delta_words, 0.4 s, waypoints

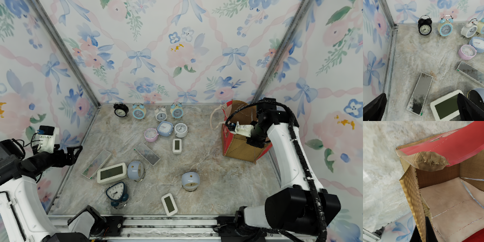R 321 578 359, 13 95 29, 37 -32 87, 3. L -457 535 290, 6 60 80, 100 0 -7, 92. Camera 796, 0 78 63, 100 0 0

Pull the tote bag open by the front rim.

R right 0 tipaway 0 open 39 L right 0 tipaway 0
